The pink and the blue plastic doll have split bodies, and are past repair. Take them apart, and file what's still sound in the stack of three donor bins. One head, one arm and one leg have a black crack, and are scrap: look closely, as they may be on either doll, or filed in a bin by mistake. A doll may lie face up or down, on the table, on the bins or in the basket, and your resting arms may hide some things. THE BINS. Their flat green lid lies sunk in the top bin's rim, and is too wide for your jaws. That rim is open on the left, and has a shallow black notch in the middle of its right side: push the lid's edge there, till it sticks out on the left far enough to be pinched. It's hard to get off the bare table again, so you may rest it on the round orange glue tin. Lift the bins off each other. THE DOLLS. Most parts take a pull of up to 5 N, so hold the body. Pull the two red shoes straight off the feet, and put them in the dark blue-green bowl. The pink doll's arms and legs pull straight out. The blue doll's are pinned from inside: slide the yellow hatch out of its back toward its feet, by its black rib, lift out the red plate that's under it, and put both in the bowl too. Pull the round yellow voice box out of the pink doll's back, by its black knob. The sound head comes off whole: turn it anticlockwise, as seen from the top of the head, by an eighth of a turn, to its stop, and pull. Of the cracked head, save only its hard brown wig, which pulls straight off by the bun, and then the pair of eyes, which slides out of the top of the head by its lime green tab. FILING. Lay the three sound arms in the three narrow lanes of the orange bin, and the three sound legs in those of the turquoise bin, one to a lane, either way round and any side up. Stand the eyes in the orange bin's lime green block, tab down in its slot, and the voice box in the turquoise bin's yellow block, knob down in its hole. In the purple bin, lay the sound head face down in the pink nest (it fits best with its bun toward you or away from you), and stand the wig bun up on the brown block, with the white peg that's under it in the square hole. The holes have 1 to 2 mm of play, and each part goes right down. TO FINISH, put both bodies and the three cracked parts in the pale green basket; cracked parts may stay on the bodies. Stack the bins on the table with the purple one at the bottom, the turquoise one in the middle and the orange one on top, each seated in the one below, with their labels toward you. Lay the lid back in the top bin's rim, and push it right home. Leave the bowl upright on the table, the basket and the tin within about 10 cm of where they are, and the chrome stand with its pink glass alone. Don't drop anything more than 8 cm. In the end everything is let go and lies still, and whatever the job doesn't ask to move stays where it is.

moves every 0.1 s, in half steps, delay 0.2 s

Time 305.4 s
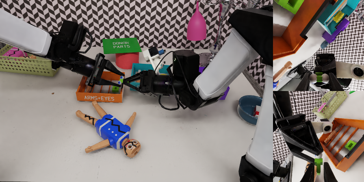C541 R493599371406518528533572562017 L491600373589546505532431565030

R502506498
R502506498
R502508498
R502508498
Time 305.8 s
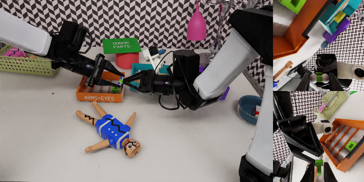C541 R493599371406518528532572562017 L491600373589546505532431565030

R502508498
R502506498
R502506498
R500506498
R500506500
R500504500
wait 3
R504502496500498498500 L494498496500502502490
R510502492 L486496491
R523498489 L474488491502504502490
R533492489 L462478494506504500490
R534484496 L464474496514512501490
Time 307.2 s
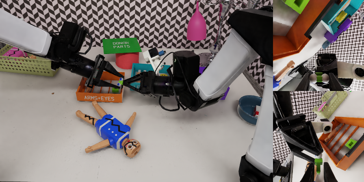C541 R494601370406519527532573560017 L490601372588548504534432565030

R528474497508500500500 L474472495522520499490
R514476497508500500500 L488474495532530499490
R508482496506500500500 L492474496538536500490
R506486500 L492480502544542502490
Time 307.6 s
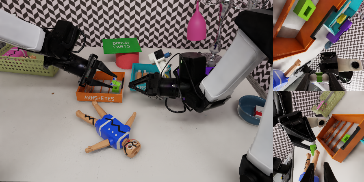C541 R498600369406520527533573560017 L485600373587550503539428557030

R504486500 L490490506548546504490
R504484502 L488500507550550504490
R504484502 L486506503550552506490
R504486502 L486504501552554506490
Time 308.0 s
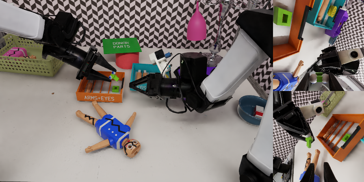C541 R498600369406520527533573560017 L483596376586552499550418527030

R504490502 L488502501554554506490
L488502505556556507490
L486506507558556509490
L483510511560556511490
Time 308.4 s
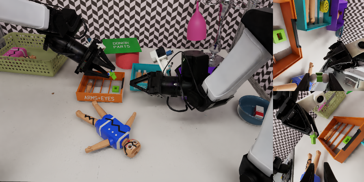C541 R498599369406519528533572561017 L482595378583556492555417490030

L482512509560556511490
L483514513562556511490
L485514515564558511490
L487516517566558511490
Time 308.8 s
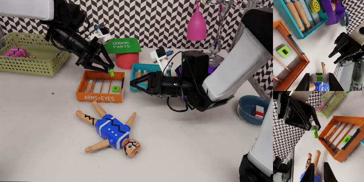C541 R499599369406519528533572561017 L481594382578562489550429450030

L489518520565560513490
L493520520567560513490
L497522524567560513490
L503526522565558513490
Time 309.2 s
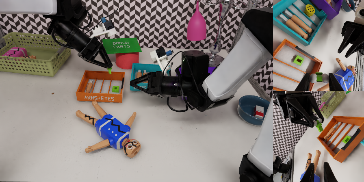C541 R499599369406519528533572561017 L480594387572569492534456417030

L511528523563556513490
L523534517552548510490
L529538517544540506490
L531546513530528503490
